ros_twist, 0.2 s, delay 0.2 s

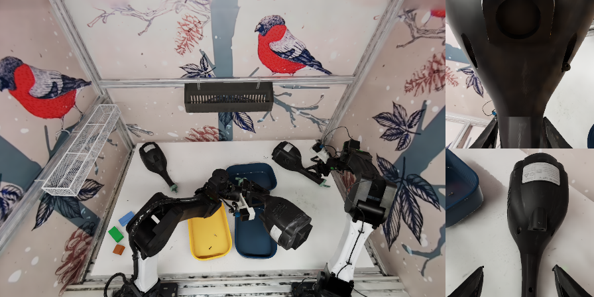R 504 -387 112, 47 59 -66, 78 -62 1, 72. L 272 -114 221, -15 -99 -2, -29 6 -96, 45. Camera -93 43 896, 67 0 -74, -1 -100 0

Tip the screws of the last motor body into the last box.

right_twist: {linear: {x: 0.000, y: 0.000, z: 0.000}, angular: {x: 0.00, y: 0.00, z: 0.00}}
right_gripper: {position: 0.073}
left_twist: {linear: {x: -0.008, y: -0.016, z: 0.017}, angular: {x: -0.12, y: -0.19, z: -0.09}}
left_gripper: {position: 0.000}
